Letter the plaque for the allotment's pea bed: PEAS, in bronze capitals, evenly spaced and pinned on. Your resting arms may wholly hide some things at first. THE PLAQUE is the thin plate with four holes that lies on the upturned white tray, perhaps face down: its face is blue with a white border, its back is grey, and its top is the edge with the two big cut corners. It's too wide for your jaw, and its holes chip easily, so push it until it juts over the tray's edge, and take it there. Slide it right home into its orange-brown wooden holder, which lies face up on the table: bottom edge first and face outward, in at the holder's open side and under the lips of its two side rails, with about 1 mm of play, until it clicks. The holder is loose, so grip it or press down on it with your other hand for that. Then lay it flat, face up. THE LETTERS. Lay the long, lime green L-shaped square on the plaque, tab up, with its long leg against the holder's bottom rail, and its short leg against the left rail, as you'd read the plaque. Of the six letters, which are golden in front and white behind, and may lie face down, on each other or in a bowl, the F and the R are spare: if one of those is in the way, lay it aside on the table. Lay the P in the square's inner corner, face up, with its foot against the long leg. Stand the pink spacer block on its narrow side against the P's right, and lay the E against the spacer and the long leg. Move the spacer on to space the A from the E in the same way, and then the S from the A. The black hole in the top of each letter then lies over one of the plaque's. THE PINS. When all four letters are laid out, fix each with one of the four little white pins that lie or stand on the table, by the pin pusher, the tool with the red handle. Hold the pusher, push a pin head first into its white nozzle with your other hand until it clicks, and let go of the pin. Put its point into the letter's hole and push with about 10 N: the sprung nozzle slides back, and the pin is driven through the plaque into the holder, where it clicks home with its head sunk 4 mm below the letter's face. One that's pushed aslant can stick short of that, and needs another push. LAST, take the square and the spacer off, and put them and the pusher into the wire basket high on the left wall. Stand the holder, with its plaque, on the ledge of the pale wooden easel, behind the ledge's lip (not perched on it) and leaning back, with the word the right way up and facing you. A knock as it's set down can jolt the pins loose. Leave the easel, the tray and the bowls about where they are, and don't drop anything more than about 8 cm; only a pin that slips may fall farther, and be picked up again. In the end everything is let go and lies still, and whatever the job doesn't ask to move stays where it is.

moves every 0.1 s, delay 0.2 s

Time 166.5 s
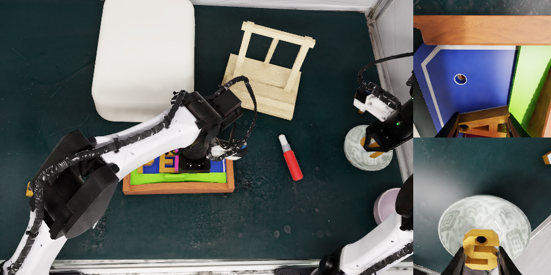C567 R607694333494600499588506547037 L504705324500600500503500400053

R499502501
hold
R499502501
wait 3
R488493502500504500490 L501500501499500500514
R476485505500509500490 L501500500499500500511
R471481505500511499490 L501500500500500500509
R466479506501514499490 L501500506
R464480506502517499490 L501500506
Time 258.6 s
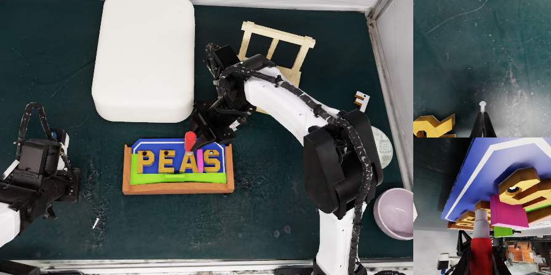C567 R501694329446577466552498415023 L431705311504588547600498494003

R500466494503501504490 L514474488509503502498
R500456494503501504490 L518479484509501503498
R500448495503501504490 L523481483510500504498
R497451493494503508490 L528484484512499504498
R490450492488505514490 L525486487514496504498
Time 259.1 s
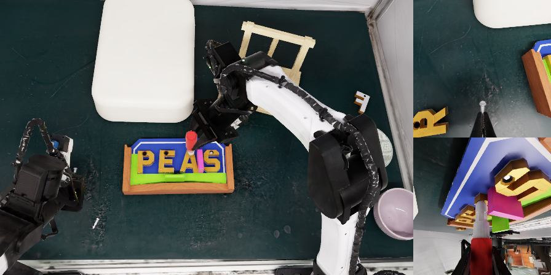C567 R502690328449580467552498415023 L439694308511578562599499485003

R485452488483507517490 L523487490516493503498
R483455484479509519490 L523487492518492502498
R484460488482508518490 L513489498515491501498
R482461488482508518490 L516486502517491500498
R481462486481508518490 L523483502519492498498
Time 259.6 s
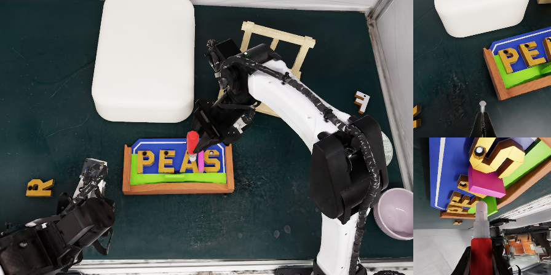C567 R502684324447574459549487414023 L455690300515569571596506474003

R481462486481507517490 L530482499519495498498
R481461484480508518490 L533483499521495497498
R480460482478508518490 L532483500522495497498
R481461483479508517490 L531482500521496496498
R481457483481508517490 L529482501520497496498
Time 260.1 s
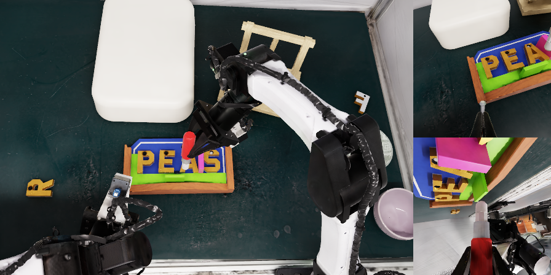C567 R499680319439562450545475414023 L467689297512557581596515475003

R480456483482507517490 L524482503519497496498
R481455484484507517490 L521485504517498497498
R482453487487507517490 L517487503515498498498
R484452490489507517490 L514488503513498499498
R486453494494506516490 L509489502511498499498
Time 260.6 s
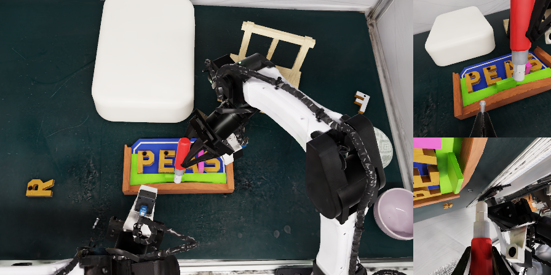C567 R496678312434549443541459418023 L478686296514541590596518477003

R488454498497505516490 L507490503510499500498
R490456499499504516490 L505491504509499501498
R490459499499503515490 L506493505509499502498
R491460499499503515490 L505494506509499503498
R491460499499503515490 L504495506509499503498
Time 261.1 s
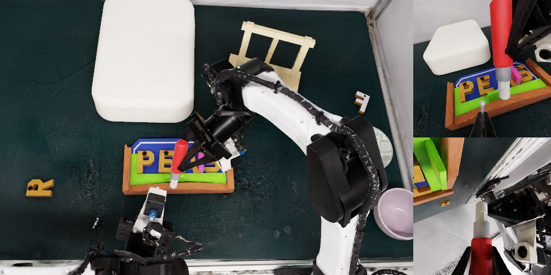C567 R495677310431544442538454420023 L483683297516534593596517478003

R492462500499503514490 L502496505508499503498
R493470500499502512490 L498498504507498503498
R494480501498502509490 L494501503505497504498
R494487501497501507490 L492503503504497504498
R495489501497501506490 L493504502503498503498
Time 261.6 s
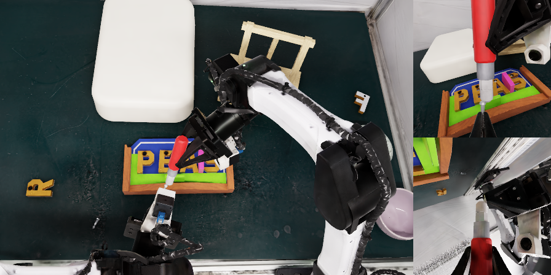C567 R494670310427540444541459418023 L487681298518528595596518477003

R496490500497501505490 L494505502502498503498
R498494500498501503490 L495504501502498502498
L496502501
R501504500 L496500501
R501504500 L497500501
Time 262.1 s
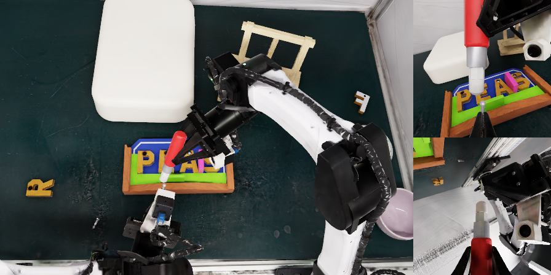C567 R492666310424532444542459419023 L486682298516526595595521478003

R502504500 L498500501
R502504500
R502504500
R501504500
R501503500
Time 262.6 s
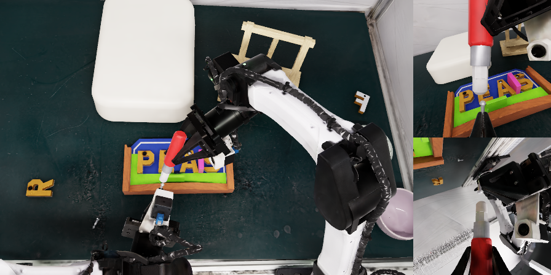C567 R492666310424532444542459419023 L485682298515525596596521480003

R501502500
hold
hold
hold
hold
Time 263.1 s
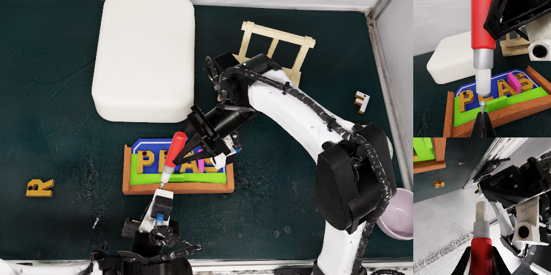C567 R492666310425534444542459419023 L485682298514525596596521480003

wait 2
L501498500
L501497500
L502496501
L502494501
L502494501
L503494500
L503494500
L503494500
L504493501
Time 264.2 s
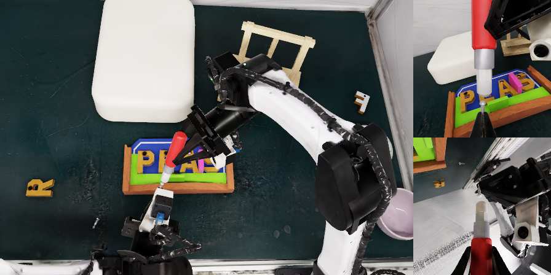C567 R492666310425534444542459419023 L485682299514525596596522480003

L504491502
L505489503
L505488503
L505490502
L505492501
L505495500
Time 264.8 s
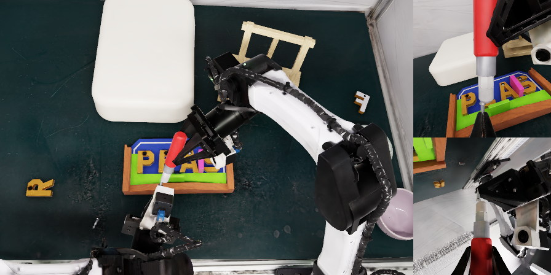C567 R492666310425534444542459419023 L485680300513524596596523481003

L505495499
L505495499
L505495499
L505495499
L505495499
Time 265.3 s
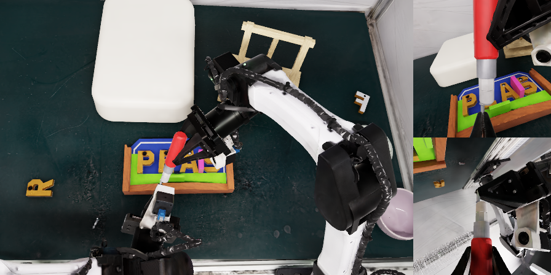C567 R492666310425534444542459419023 L485680300513524596595524481003

L504496500
L503496500
L503496500
L502496500
R500502500 L502497500
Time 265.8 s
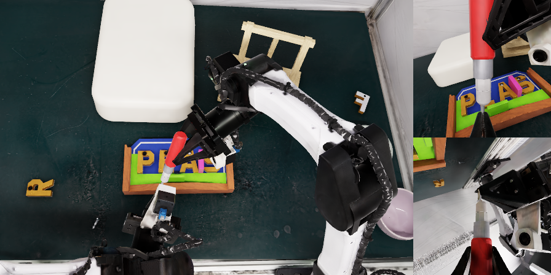C567 R492666310424534444542460419023 L486679300514526596595523480003

R500502499
R500502499
R500502499
R500502499 L501497502
L502494504
L503491505
L503490506500500500498
L501493505
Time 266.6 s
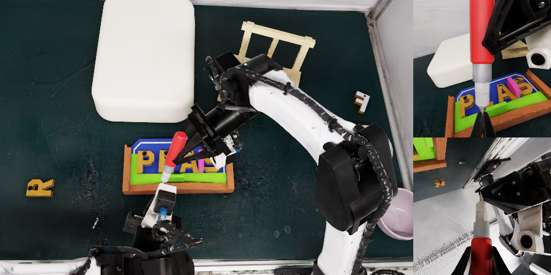C567 R492666310424534444542460418023 L486678300514525596595522480003

L501493504
L502493503
L502493503
L502493503
L502493503
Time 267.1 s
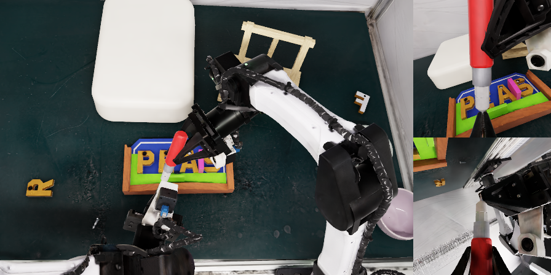C567 R492666311424534445542460418023 L486678301515526595595524479003

L502493503
L502494503
R499501498 L502494502501499497498
R499501498 L502494502501499497498
R499501497 L502494501501499497498
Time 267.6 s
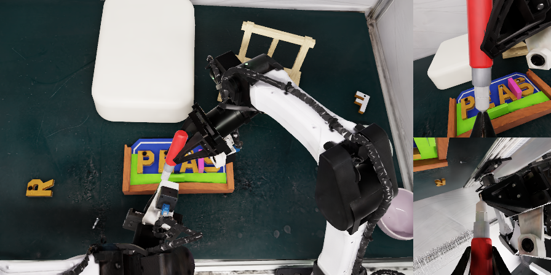C567 R492666311424534445541460418023 L486677301515527595594525478003

R499501497 L502494501501499497498
R499501497 L502495501501499497498
R499501497 L502495501501499497498
R499501497 L502495501501499497498
R499502497 L502495501501499497498
R499502496 L502495500501499497498
R499502496 L502495500501499497498
R499502496 L502495500501499496498
R499502497 L502495500501499496498
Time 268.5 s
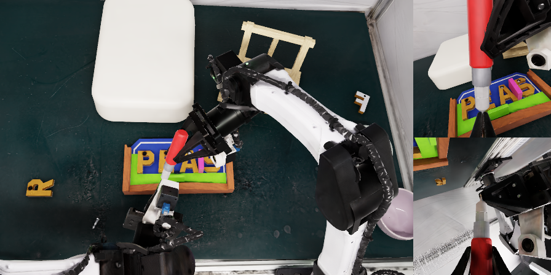C567 R492666311423534445541461418023 L486677301514527595594526479003

R499502496 L501497501501500498540
R499502496 L501499501500500500540
R500502497 L498503500500500502527
R502500502 L492516497499500509500
R503499506 L488525496498501513500
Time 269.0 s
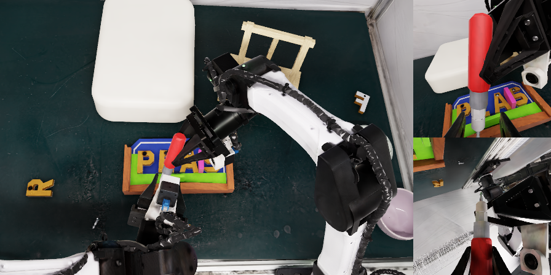C567 R492667309425534443543460419023 L489672303516524596597516480041

R502499506 L488526495498501514500
R502499506 L487529489498502514500
R502499505 L485532482498502514500
R501499504 L483533478498501514500
R500499502 L482534475498501513500
